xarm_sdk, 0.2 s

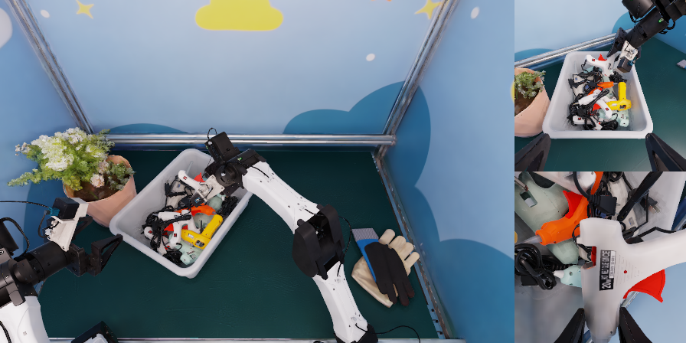R 445 65 177, 46 37 -81, 51 63 58, 32. L 188 275 324, 79 -45 -43, -50 -87 1, 91. Camera -136 -52 895, 65 -1 -76, 0 -100 1
right.set_servo_cartesian([445.5, 64.7, 177.5, 144.1, 5.5, 136.9])
right.set_gripper_position(300)
left.set_servo_cartesian([188.3, 274.7, 323.6, 179.2, -64.8, -29.0])
left.set_gripper_position(841)

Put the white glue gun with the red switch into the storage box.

right.set_servo_cartesian([443.5, 60.5, 141.4, 148.2, 5.3, 136.8])
right.set_gripper_position(0)
left.set_servo_cartesian([188.4, 274.7, 323.9, 179.3, -64.9, -29.0])
left.set_gripper_position(850)
